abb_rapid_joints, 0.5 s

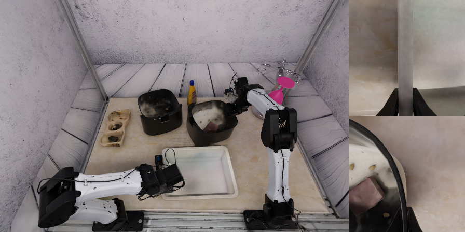R joints 6 130 113 -56 -8 -11, 509 -232 92, 28 17 -95, 31 -95 -8, 3. L joints -67 68 36 -43 -17 -69, 134 122 70, 37 -10 -92, 4 -99 12, 15. Camera -176 53 880, 65 2 -76, 0 -100 -3
T_ROB_R: MoveAbsJ [5.9,130.1,112.8,-55.9,-8.3,-11.2], vmax, fine, tool0;
T_ROB_R: g_MoveTo 3.4;
T_ROB_L: MoveAbsJ [-66.7,68.3,35.6,-43.4,-17.3,-68.6], vmax, fine, tool0;
T_ROB_L: g_MoveTo 14.7;

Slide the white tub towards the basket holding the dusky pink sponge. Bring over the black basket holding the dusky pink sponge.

T_ROB_R: MoveAbsJ [6.0,129.5,121.4,-65.5,-9.8,-10.1], vmax, fine, tool0;
T_ROB_R: g_MoveTo 0.0;
T_ROB_L: MoveAbsJ [-66.7,68.2,35.6,-43.3,-17.1,-68.6], vmax, fine, tool0;
T_ROB_L: g_MoveTo 6.7;
